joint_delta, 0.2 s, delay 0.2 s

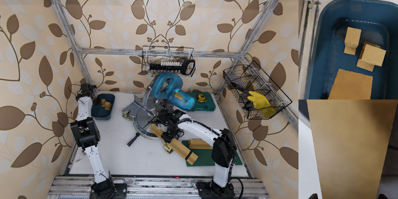R joints 43 111 94 -73 1 -4, 267 -54 106, 0 -1 -100, 74 -68 0, 64. L joints 19 129 119 -49 8 13, 538 465 134, 53 3 -85, 6 -100 0, 26. Camera -92 96 909, 65 -2 -76, -1 -100 2

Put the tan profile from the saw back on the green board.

R500500500500500500496 L500502499500500500480
